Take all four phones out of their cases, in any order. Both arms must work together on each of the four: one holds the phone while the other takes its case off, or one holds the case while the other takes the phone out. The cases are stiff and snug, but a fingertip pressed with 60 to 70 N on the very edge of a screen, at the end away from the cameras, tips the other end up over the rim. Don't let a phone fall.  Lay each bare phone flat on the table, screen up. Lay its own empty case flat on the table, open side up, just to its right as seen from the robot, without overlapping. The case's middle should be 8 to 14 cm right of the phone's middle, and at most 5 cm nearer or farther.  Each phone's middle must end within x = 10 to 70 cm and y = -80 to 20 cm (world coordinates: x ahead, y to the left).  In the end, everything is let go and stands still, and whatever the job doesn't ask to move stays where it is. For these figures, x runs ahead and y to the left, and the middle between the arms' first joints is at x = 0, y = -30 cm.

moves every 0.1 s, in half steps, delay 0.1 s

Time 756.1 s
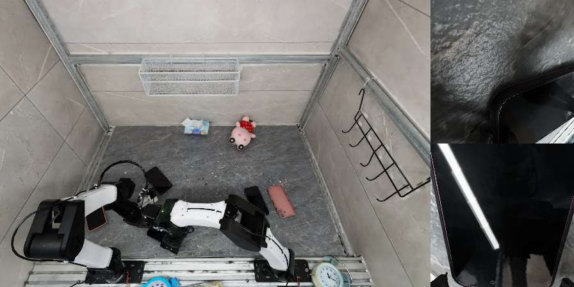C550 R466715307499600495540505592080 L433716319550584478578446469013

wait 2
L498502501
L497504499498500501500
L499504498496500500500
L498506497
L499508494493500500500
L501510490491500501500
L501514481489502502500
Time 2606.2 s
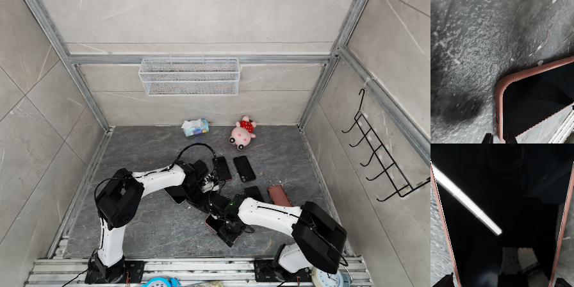C550 R519714313500600499568500574072 L492712334540584464566446447012

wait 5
R500502500
R500504500
R500504500
hold
hold
hold
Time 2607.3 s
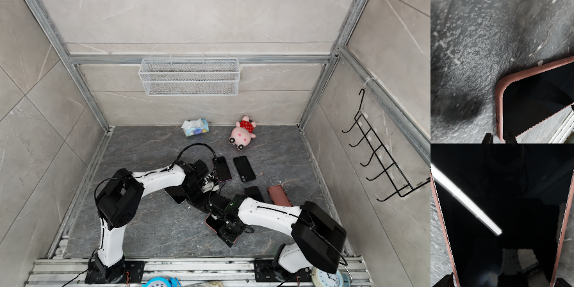C550 R519715313500600499568500574072 L492712334540584464566446447012

hold
R501500502
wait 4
R500502500
hold
R500504500
R500504500
R502508499
R503510498
R505514497499500498500
R507518496
